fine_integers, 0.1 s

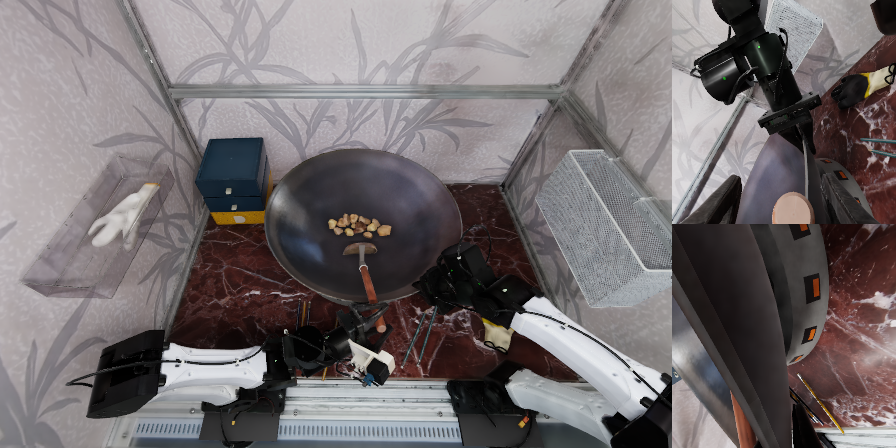R 226 -127 163, 43 46 -78, -71 -36 -61, 6. L 116 -24 239, 46 -89 1, -40 -22 -89, 56. Camera -117 70 881, 60 1 -80, 1 -100 -1
22581,-12668,16267,-21556,12083,-2018,564,11559,-2385,23948,-10110,19571,-22266,5550

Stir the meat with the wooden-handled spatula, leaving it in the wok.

22524,-12720,16151,-21590,12122,-1997,4436,11557,-2407,23068,-10443,19912,-21937,5644
